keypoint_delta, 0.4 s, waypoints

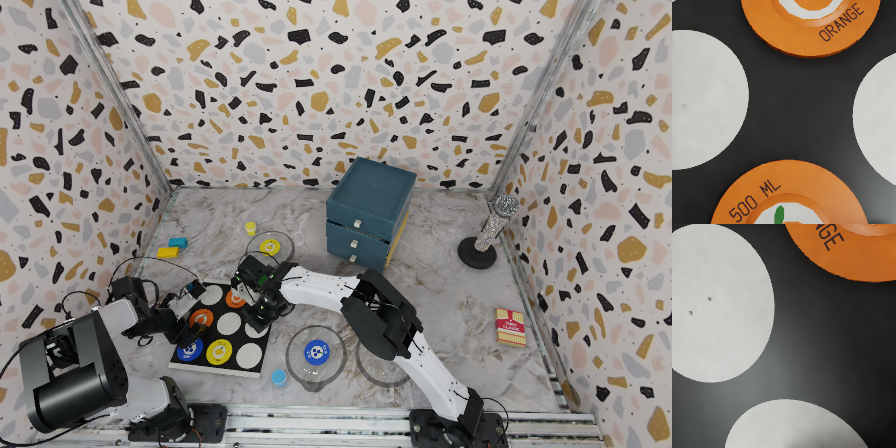R -207 850 372, -42 90 -6, 57 32 76, 0. L -365 848 384, 40 82 41, 71 1 -71, 86. Camera 866, 0 77 64, 100 0 0

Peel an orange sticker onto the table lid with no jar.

R503511498508504499509503499 L502504499499501496497503495
